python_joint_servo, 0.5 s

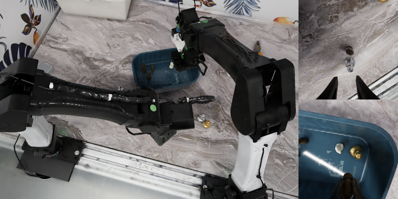R joints 32 121 97 -53 0 -2, 389 -61 68, 18 12 -98, 57 -82 0, 16. L joints -74 103 73 -49 -9 -34, 135 -37 74, 19 -13 -97, -61 -79 -2, 32. Camera -49 -50 722, 39 11 -92, 25 -97 -1
right.servo_j([0.564, 2.106, 1.695, -0.925, -0.004, -0.043])
right.gripper.move(0.016)
left.servo_j([-1.284, 1.793, 1.266, -0.855, -0.156, -0.592])
left.gripper.move(0.032)

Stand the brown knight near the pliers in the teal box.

right.servo_j([0.565, 2.147, 1.653, -0.843, -0.004, -0.045])
right.gripper.move(0.000)
left.servo_j([-1.285, 1.837, 1.213, -0.747, -0.147, -0.591])
left.gripper.move(0.033)
